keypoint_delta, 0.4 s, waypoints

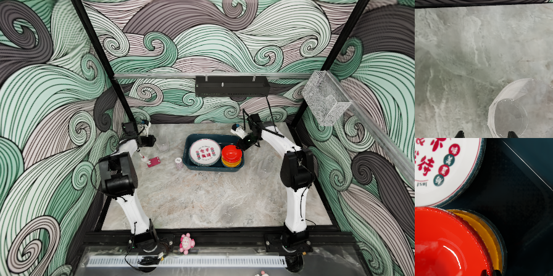R 176 772 583, -45 87 19, 69 21 69, 5. L -331 775 642, 19 71 68, 98 -12 -16, 35. Camera 884, 0 76 65, 100 0 0

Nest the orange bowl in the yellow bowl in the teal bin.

R501519500502499503495498496 L505514517507498498498499501
